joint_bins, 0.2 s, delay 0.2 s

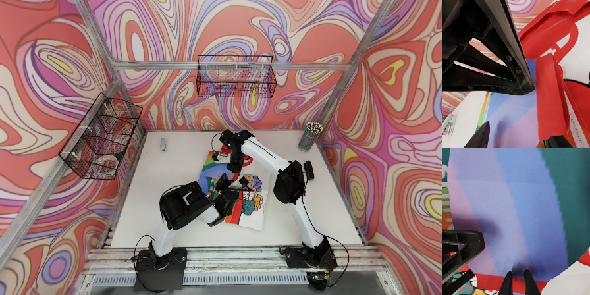R joints 39 137 132 -81 -2 -33, 370 -7 103, 3 4 -100, 95 -32 2, 10. L joints -57 116 38 61 -49 33, 340 25 84, 98 -9 -19, -20 -68 -70, 48. Camera -126 66 878, 64 -1 -77, -1 -100 0

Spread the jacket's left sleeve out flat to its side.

128 128 128 128 128 128 16 128 129 128 130 128 129 71
